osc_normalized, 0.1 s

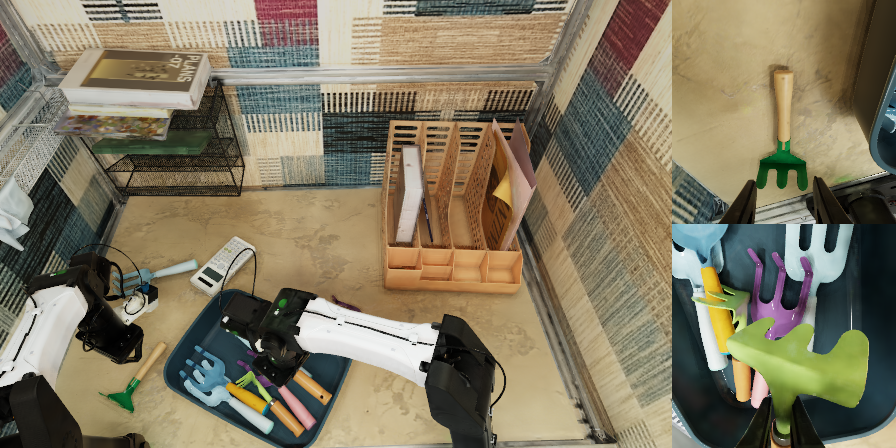R 171 41 124, 10 10 -99, 79 -62 2, 15. L 212 362 107, -4 1 -100, -44 -90 1, 40. Camera -115 -55 899, 63 -1 -78, -3 -100 -1

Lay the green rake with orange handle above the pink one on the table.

[0.002, 0.000, 0.000, 0.000, 0.000, 0.000, 1.00, 0.000, 0.000, 0.000, 0.000, 0.000, 0.000, 0.16]
